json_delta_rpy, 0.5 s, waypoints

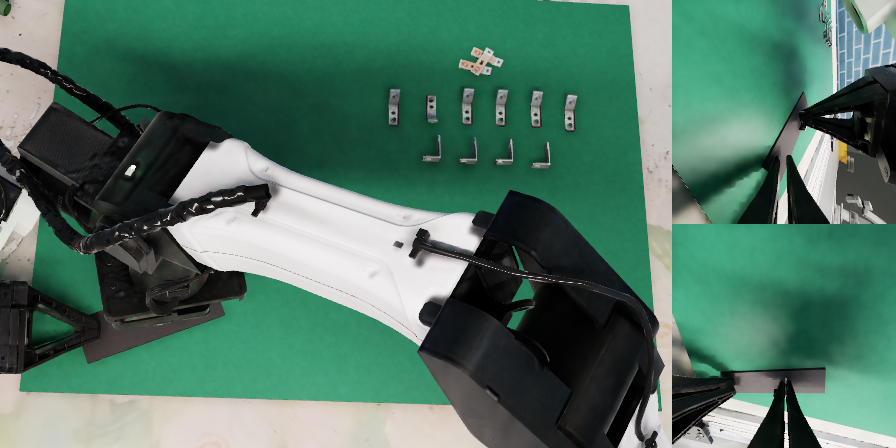R 220 63 24, -4 8 -100, 18 -98 -9, 1. L 199 133 19, 9 -85 -52, -19 -53 83, 6. Camera 1 -3 854, 32 -8 -94, -4 -100 7

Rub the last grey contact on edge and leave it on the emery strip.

{"right": {"position": {"x": 1.3, "y": -3.0, "z": 2.3}, "rotation": {"roll": -1.0, "pitch": -0.3, "yaw": -0.2}, "grip": 0.00}, "left": {"position": {"x": -5.4, "y": 0.1, "z": -4.7}, "rotation": {"roll": 0.7, "pitch": 2.0, "yaw": 0.0}, "grip": 0.08}}
